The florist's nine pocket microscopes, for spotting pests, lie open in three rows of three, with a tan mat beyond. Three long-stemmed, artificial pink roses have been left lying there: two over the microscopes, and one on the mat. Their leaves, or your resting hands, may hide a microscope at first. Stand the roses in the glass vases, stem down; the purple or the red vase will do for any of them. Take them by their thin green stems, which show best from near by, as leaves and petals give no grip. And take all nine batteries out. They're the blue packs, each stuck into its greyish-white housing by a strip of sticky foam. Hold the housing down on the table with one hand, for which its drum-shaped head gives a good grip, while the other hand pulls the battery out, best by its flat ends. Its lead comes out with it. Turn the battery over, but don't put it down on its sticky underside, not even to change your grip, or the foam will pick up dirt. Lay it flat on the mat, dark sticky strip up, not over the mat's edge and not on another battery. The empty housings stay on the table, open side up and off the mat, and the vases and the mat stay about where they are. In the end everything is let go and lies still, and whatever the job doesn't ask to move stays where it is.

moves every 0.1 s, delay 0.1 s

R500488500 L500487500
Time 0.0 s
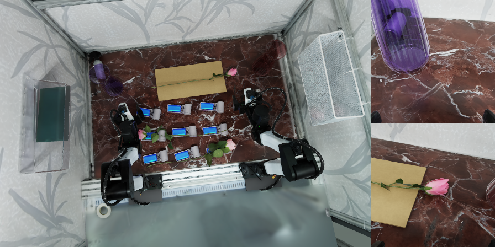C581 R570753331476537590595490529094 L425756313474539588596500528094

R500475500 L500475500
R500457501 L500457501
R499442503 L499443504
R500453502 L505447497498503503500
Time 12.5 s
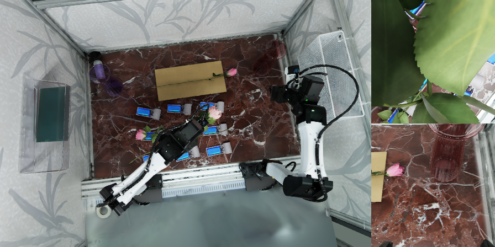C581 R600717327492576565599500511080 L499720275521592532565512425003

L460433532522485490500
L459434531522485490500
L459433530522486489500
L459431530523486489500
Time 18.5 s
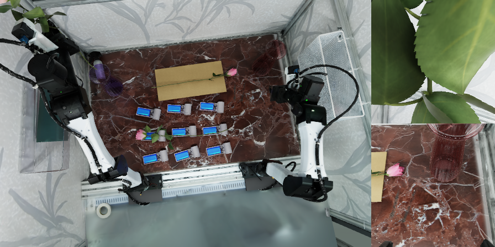C581 R600717327492576565599500511080 L401635346470495595593477529003

hold
hold
hold
hold
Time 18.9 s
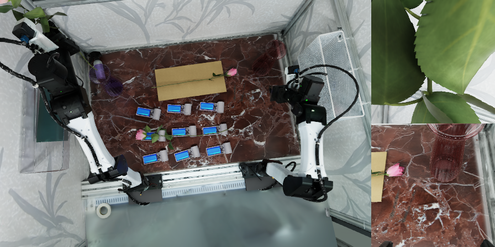C581 R600717327492576565599500511080 L400636347470496595593477529003

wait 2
L500509499501495502500
L499520499501490503500
L499532498502489503500
L503524493505490505500
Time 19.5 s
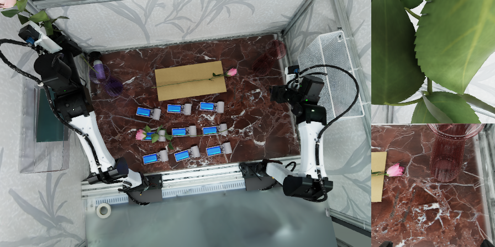C581 R600717327492576565599500511080 L399645349465501594591478535003

L505512488509492506500
L504503484512493507500
L505502484512494506500
L505507486511495506500
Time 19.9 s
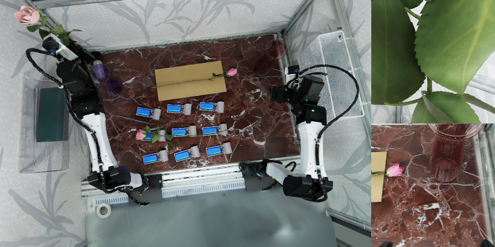C581 R600717327492576565599500511080 L398663349457504590588480542003

L504511491509496504500
L503515494506497503500
L502516497504498501500
L501518500502499500500
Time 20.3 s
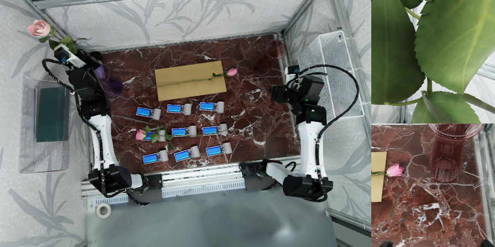C581 R600717327492576565599500511080 L397674349453502588587481546003

L500523503499500498500
L499531507497500497500
L499526506497500497500
L499532508496500497500
